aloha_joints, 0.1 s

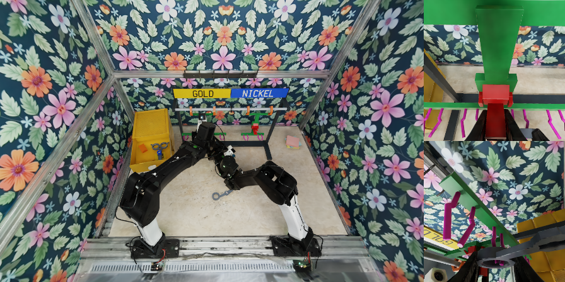R joints 46 127 67 72 26 113, 455 56 192, 93 33 18, -1 50 -87, 40. L joints -33 99 81 -12 -29 -17, 468 100 248, 90 0 -44, 0 -100 1, 16. Camera -117 68 886, 63 -1 -77, -1 -100 0
[-0.581, 1.719, 1.410, -0.214, -0.505, -0.293, 0.18, 0.802, 2.212, 1.173, 1.253, 0.451, 1.972, 0.45]

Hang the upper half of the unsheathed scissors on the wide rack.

[-0.581, 1.719, 1.410, -0.214, -0.505, -0.293, 0.03, 0.802, 2.210, 1.170, 1.240, 0.451, 1.971, 0.32]
